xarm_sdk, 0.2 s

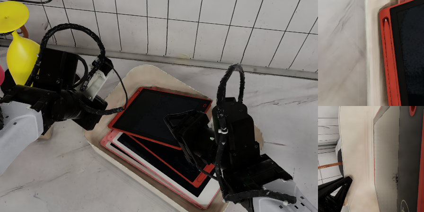R 491 28 115, 53 67 -52, -27 -45 -85, 44. L 541 208 77, 49 -28 -82, -49 -87 0, 3. Camera 160 24 766, 50 6 -86, 13 -99 1
right.set_servo_cartesian([491.2, 28.2, 114.8, -121.5, -3.3, -36.4])
right.set_gripper_position(400)
left.set_servo_cartesian([541.3, 208.0, 76.5, 179.7, -34.5, -28.9])
left.set_gripper_position(28)

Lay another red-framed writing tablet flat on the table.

right.set_servo_cartesian([491.1, 30.1, 125.7, -119.8, -3.9, -36.5])
right.set_gripper_position(401)
left.set_servo_cartesian([541.5, 208.1, 76.5, 179.6, -34.5, -28.9])
left.set_gripper_position(0)
